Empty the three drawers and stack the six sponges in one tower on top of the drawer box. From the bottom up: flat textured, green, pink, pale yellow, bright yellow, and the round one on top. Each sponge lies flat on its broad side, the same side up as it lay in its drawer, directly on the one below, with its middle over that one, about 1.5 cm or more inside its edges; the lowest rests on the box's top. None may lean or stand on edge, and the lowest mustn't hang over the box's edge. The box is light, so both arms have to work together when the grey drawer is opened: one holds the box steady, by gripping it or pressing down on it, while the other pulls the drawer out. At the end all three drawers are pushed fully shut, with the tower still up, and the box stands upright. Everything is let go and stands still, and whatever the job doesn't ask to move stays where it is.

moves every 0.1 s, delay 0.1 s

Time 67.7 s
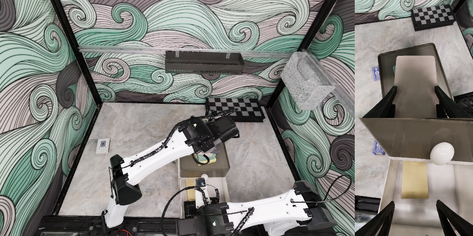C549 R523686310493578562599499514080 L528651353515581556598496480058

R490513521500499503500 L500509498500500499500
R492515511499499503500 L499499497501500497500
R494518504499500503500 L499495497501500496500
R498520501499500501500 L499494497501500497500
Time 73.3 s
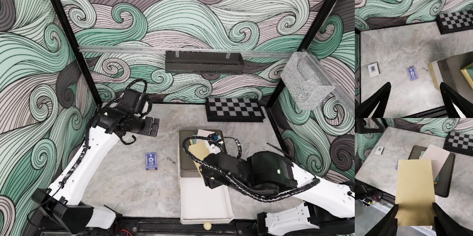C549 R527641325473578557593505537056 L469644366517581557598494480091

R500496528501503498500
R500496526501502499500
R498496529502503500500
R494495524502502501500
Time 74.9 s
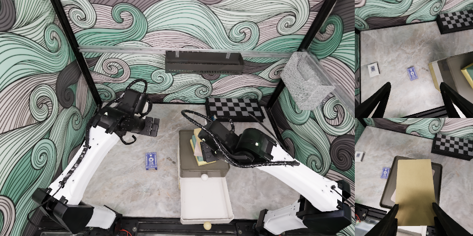C549 R531645345487580558596497526056 L469644366517581557598494480091

R494497502501499503500
R494497502502500503500
R495497502
R497498502
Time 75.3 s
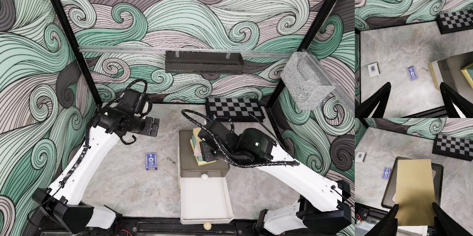C549 R530645345485580559596498527056 L469644366517581557598494480091

R498499501
hold
hold
hold
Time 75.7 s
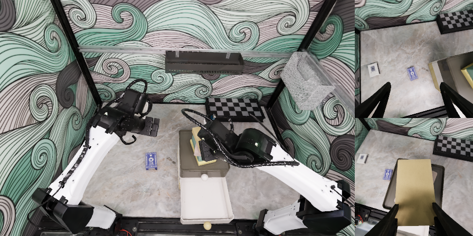C549 R529645346484579559596499527056 L469644366517581557598494480091

hold
R501503501
R500506502501502502500
R502509501500502501500
R505508500
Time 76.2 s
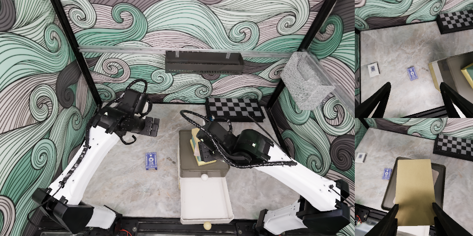C549 R529647346485580559596498527056 L469644366517581557598494480091

R505501500
R505497499
R504495500
R503496500
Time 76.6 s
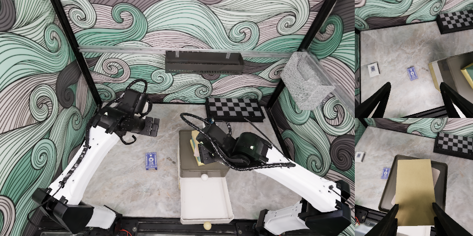C549 R529650346485579559596499526056 L469644366517581557598494480091

R503496500500501501537
R504496500500501501537
R504496500500501501521
R503496499
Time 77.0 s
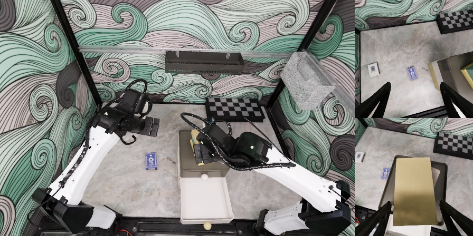C549 R530650346485579559597499526091 L469644366517581557598494480091

R502497499
R501498499
R508494489499503498500
R516489479499506498500
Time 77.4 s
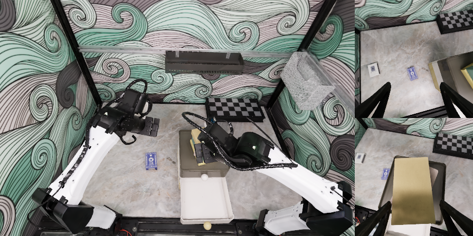C549 R531649346485579559597499525092 L469644366517581557598494480091

R517483469501506502500
R516481462504506506500
R513485471504505506500
R509492471503503507496
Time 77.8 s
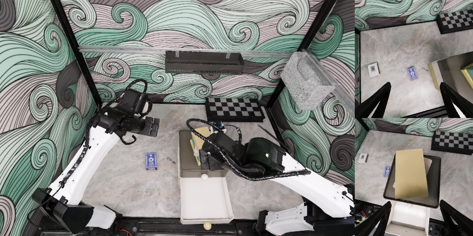C549 R533645338485579559597502523092 L469644366517581557598494480091

R503501469502501507500
R500506462501498508500
R498509459500496509492
R497510461500496509492
